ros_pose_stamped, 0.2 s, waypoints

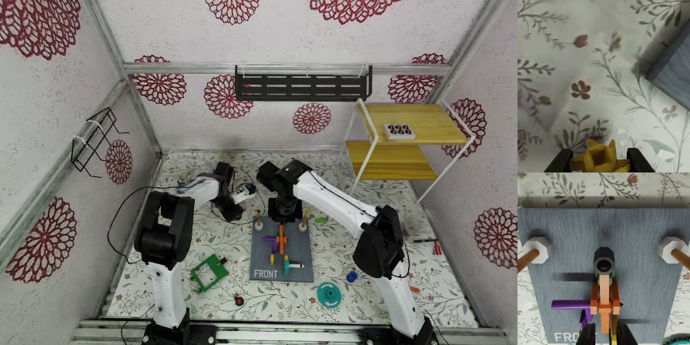R 317 10 123, 2 1 -100, -3 -100 -2, 19. L 396 180 36, 14 -26 -96, -84 -55 3, 38. Camera -74 76 833, 65 2 -76, 2 -100 -1
right_pose: {position: {x: 0.3172, y: 0.0097, z: 0.1230}, orientation: {x: -1.000, y: 0.016, z: -0.010, w: 0.008}}
right_gripper: {position: 0.0188}
left_pose: {position: {x: 0.3960, y: 0.1798, z: 0.0360}, orientation: {x: 0.872, y: -0.468, z: 0.122, w: 0.081}}
left_gripper: {position: 0.0385}

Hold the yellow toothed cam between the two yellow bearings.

right_pose: {position: {x: 0.3172, y: 0.0098, z: 0.1230}, orientation: {x: -1.000, y: 0.016, z: -0.010, w: 0.008}}
right_gripper: {position: 0.0179}
left_pose: {position: {x: 0.3899, y: 0.1801, z: 0.0512}, orientation: {x: 0.858, y: -0.483, z: 0.157, w: 0.084}}
left_gripper: {position: 0.0000}
